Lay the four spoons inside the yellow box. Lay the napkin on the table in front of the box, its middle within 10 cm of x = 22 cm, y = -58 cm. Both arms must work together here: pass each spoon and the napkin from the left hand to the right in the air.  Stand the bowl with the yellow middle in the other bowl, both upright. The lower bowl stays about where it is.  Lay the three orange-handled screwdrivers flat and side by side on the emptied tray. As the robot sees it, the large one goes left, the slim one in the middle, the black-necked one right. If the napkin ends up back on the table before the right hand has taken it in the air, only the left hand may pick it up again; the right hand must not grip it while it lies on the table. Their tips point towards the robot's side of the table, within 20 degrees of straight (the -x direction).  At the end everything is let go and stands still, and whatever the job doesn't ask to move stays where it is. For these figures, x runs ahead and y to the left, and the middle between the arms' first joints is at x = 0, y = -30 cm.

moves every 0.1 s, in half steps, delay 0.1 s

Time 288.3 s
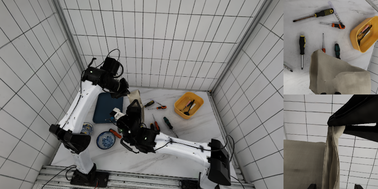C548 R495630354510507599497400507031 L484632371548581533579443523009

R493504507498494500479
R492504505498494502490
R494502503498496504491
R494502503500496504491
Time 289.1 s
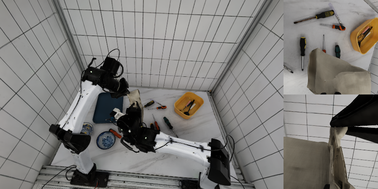C548 R494630354508508599495400508010 L483632372547581534579444523009

L504500496
L503500494
L503500494
L503500494
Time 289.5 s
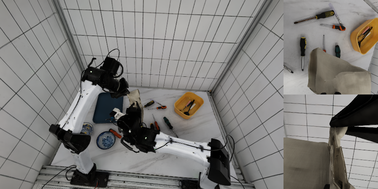C548 R494630354508507599497400508010 L483632372547581534579444523009

L504498496
L504498496
L504498496
L504498496
L504498496
L502498496
L502498496
L502498496
L502498496
L502498496
L502498496
L502498496
L502498496
L502498496
L502498496
L502498496
L502498496
L502498496498502500517
L502498496498502500517
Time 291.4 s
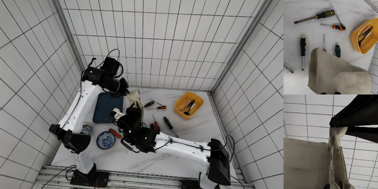C548 R494630354508507599497400508010 L483632372547581534579444523011

L502500498498502500514
R508500499 L493506513505496506500
R508502499499506494491 L494506521506494505500
R510502499499506494491 L494506523506494505500
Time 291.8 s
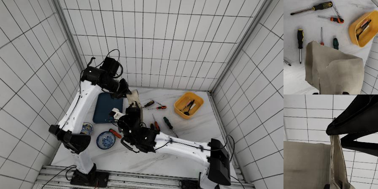C548 R493630354505508600499400508010 L484631369551581529578442523025

R510502501499506494491 L488496519510494505500
R508502501499504494491 L481488514512494503500
R516502499498504498491 L463480511516496503500
R522500496498506500491 L444468507520496502500
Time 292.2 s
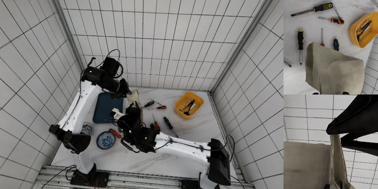C548 R493630354505508600498400508010 L484632369550581530579443523025

R539500491499506508491 L422466507522496504500
R555496487497508516491 L406468506523498506500
R575496483498510522491 L404484504519500508500
R585492483496512528491 L408496502515502513500
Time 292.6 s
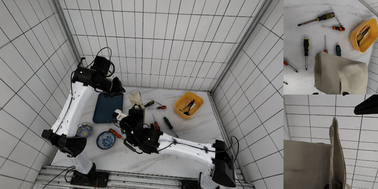C548 R498631353506510599501400510010 L474628370549579537579442519025

R591498482497512530491 L417516491510504519500
R591502482495512533491 L422528483504504524500
R589508482495512531491 L425540470500504528500
R587510482493510531491 L423544467499502532500
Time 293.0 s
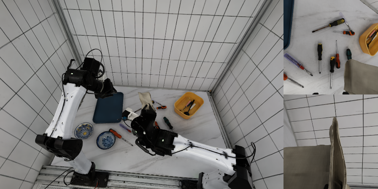C548 R511629350509513599517402511010 L463632370544581539583447517025

R585514481493510531491 L421550465497502534500
R585514481493510531491 L419550465495500537500
R585514481493510531491 L415552467495500537500
R585514481492508529491 L415552465495500539500
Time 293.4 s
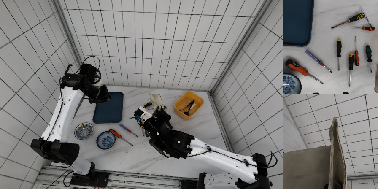C548 R525628346511517598533407513010 L454640366534587535590458516025

R583516481492508529491 L415552465495500539500
R581516481492508529491 L415550465495500539500
R579516481492508529491 L415548469495500541514
R579516481492508527491 L413548471494500541514
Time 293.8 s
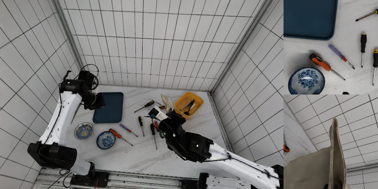C548 R539628343511521597549414513010 L445649360521593529595473516029

R579518481490508527491 L413548471492502543508
R577518481490508527491 L413548471490502543500
R575520481490508527491 L413548469490502545500
R573524482490506525491 L413546467488502545500
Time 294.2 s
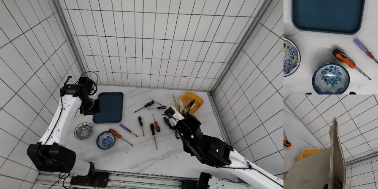C548 R553628340512525596563423512010 L436658356506597522599490514040

R573526482490506525491 L411544468488502545500
R571528482490504525491 L409542468488502545500
R567530482490502527491 L411542468488502545500
R563532482488500527491 L413542465488502543500
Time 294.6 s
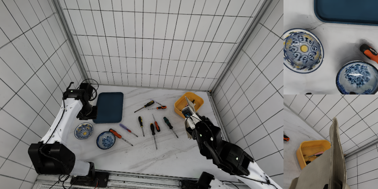C548 R568629336514529595574434509010 L426667351490598514599509511040

R557532483488498527491 L423530473491500539500
R553532483488496527491 L434518478495500533500
R549532486490494529491 L451502486498498524500
R543536488488490527491 L461494489502498518500
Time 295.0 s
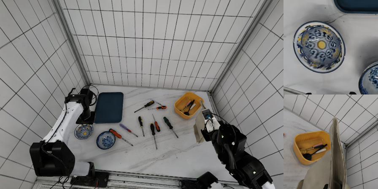C548 R584631331517533593585447503010 L419674348477597509597523507040

R537532489490486527491 L469492489501496514500
R531526491492480529491 L473492486499496512500
R526524494494476529491 L475492484499494510500
R524522496497472530491 L475494484499494510500
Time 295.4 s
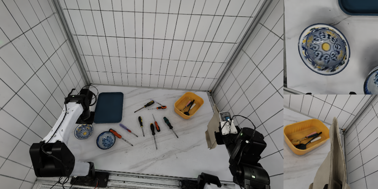C548 R599635327523538589591460493010 L417674349474596510597525507040

R520522500497468530491 L479494486499496508500
R524516500499470532491 L487496489497498506500
R528506498503472530491 L495500492
R532498495504476528491 L499502494
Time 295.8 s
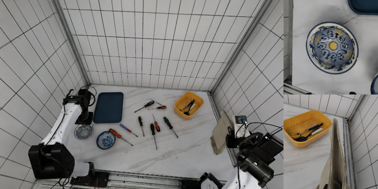C548 R610641324517546587597476494010 L415673348470595511595529509040

R512492499508478517491
R512494499505480516491
R514498499505484516491
R524492494505490514491
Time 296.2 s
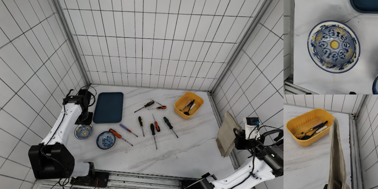C548 R617643323507548587599489498010 L414673347469595510595530509040

R514494497505492510491
R510496499505492512491
R508496499505492510491
R512492499505494510491
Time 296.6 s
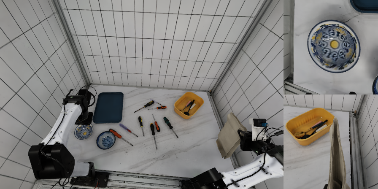C548 R622644322504549587600495498010 L414673347469595510595530508040

R510494499505494510491
R508494499505494510491
R502492502505494508491
R504492502505494508491
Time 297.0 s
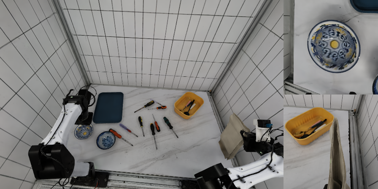C548 R625644321503549587600498498010 L414673347469595510595530508040

R506492501505494508491
R508492501505496510491
R504494502505496508491
R496492504505494506491
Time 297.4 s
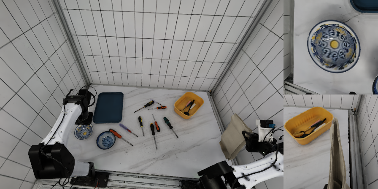C548 R627644320502550587600500498010 L414673347470595509595530508040

R494490505506494505491
R496490504506496505491
R496492504506496505491
R496492504504496504491
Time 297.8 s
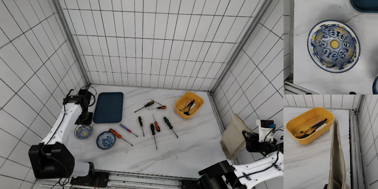C548 R627644321501549587600501498010 L414673347470595509595530508040

R496494502
R498496502
hold
hold
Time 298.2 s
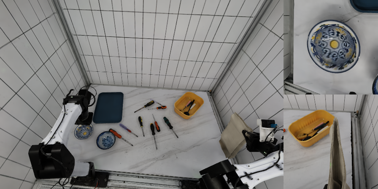C548 R626643321499548588600502500010 L414673347470595509595530508040

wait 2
R498510498 L502512502
R494520499 L506522503
R486540499500500496491 L513548507
R478560500 L519564512
R470564503497502490491 L524574518
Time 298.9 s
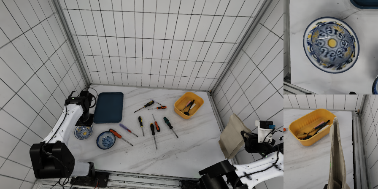C548 R625647321499548588600502500010 L415677346470595507595530507040

R468560505497502488491 L524574524508498501500
R465554511491504485491 L521572528510498501500
R465552513486506483491 L519570530510496501500
R463552515482508483491 L507570532510496501500
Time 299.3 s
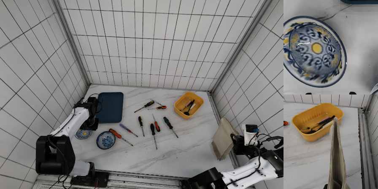C548 R617655322498548587600498503010 L419690346470595505595529506040

R467552515481514484491 L497572530510498501500
R473554512479518484491 L488560527510498501500
R477554512477520484491 L486546525510498501500
R483556508475526484491 L488522523510500501500
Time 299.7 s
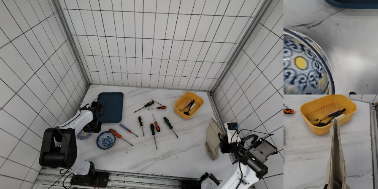C548 R605661325498555584599490509010 L420702348471595505595529507040

R484554505474530482491 L492510519510500501500
R488554503474534482491 L493502513506502501500
R492550503474536480491 L495502506
R498546504476540478491 L494502503
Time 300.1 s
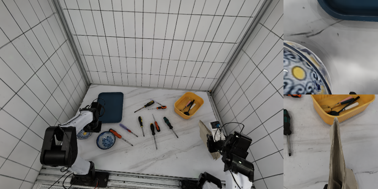C548 R593668327500565576598484514010 L419703351471595508595529508040

R498544504480540478491 L494502501
R500548500482542477491 L494502501
R500550496484542477491 L496500498
R503548486492538479491
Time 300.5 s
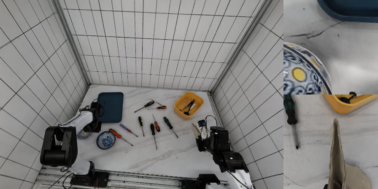C548 R584675328506575566597478515010 L419704351471595509595529508040

R504546478502534480491
R505544467512530481491
R503540464516526481491
R503534466523526482491
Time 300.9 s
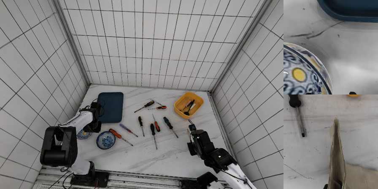C548 R577684324514578561595472514010 L419704351471595509595529508040

R503534466523526482491
R503532470525526484491
R508530473525526484491
R517518484525526488491
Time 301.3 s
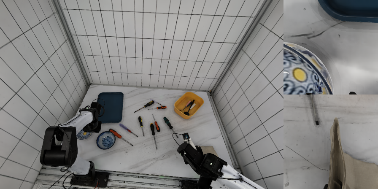C548 R571691316518575563593466514010 L419704351470595509595529508040

R519510490527524490491
R518506496528520494491
R514506497527516492491
R514504499525512492491
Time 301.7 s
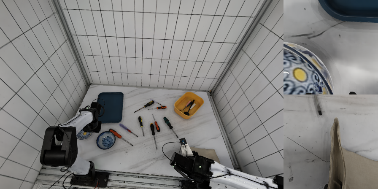C548 R569695312524573564592462509010 L419704351470595509595529508040

R514500503523512492491
R519496506522510494491
R518496504520508494491
R516498503519504492491
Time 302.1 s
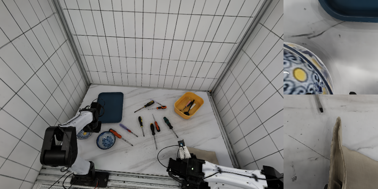C548 R568697311527571566592461505010 L419704351470595509595529508040

R514502501519502490491
R514500503519504490491
R518498504517504492491
R521494508516504495491
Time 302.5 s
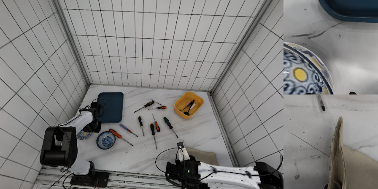C548 R567698310528569567591459504010 L419704351470595509595529508040

R521492508514502495491
R521492508513502493491
R521492508513502493491
R519492508511500493491
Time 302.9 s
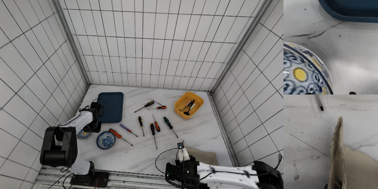C548 R567699310529568568591459502010 L419704351470595509595529508040

R513492507510500495491
R505492506506498497491
R500494504
R498496504
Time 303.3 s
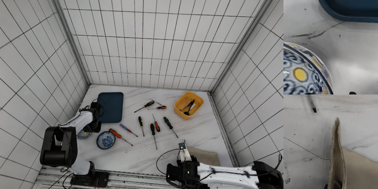C548 R570698310531565570590457500010 L419704351470595509595529508040

R498498504
hold
hold
hold
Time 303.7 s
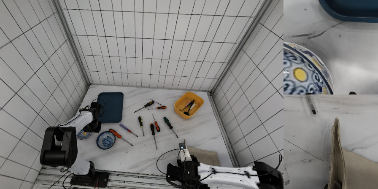C548 R570698311531564571590457500010 L419704351470595509595529508040

hold
hold
hold
hold
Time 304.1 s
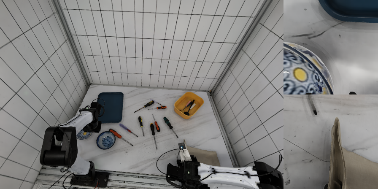C548 R569698311530564571590456501010 L419704351470595509595529508040

hold
hold
hold
L500500502500500500460
L500500500500500500460
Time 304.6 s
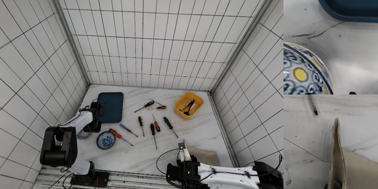C548 R569698311530564571590457501010 L419704351470595509595529508028

L500500500500500500483
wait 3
R494500505504500500491 L500490500
R487502509508498497491 L502480500
R473504518514494495491 L504456502
